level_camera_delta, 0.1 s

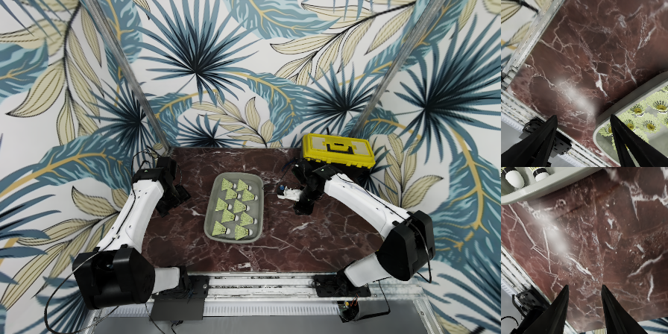R 216 667 307, -9 100 1, 40 3 92, 45. L -289 639 302, -11 99 12, 71 0 71, 74. Camera 798, 1 78 62, 100 -2 0

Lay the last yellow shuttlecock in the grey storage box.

R512494503505501508501 L500500500500500500501
